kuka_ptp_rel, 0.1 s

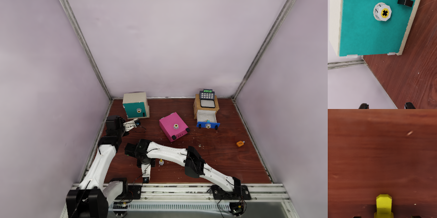R joints 76 148 142 -83 2 -109, 142 172 33, 0 1 -100, -4 100 0, 44. L joints 2 61 45 -16 -1 74, 348 318 196, 83 4 -55, -52 -28 -81, 35. Camera -112 59 873, 64 1 -77, 0 -100 -2

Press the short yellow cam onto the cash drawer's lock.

R: PTP_REL {A1 -0.07, A2 0.31, A3 -0.02, A4 0.07, A5 -0.09, A6 -0.11}
R: GRIP(43.7)
L: GRIP(35.2)
